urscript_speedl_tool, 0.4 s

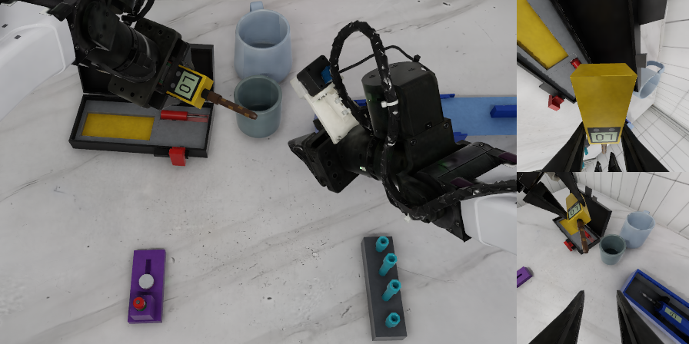R 60 568 359, -54 61 57, 73 0 69, 42. L -117 568 450, 38 87 32, 43 -47 77, 44. Camera 703, -1 88 47, 100 1 0

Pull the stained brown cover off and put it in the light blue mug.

speedl(in_tool([0.000, 0.001, 0.000, 0.00, 0.01, 0.00]), a=5) # right
rq_move(142) # right
speedl(in_tool([-0.055, 0.031, 0.027, -0.29, -0.09, 0.33]), a=5) # left
rq_move(151) # left
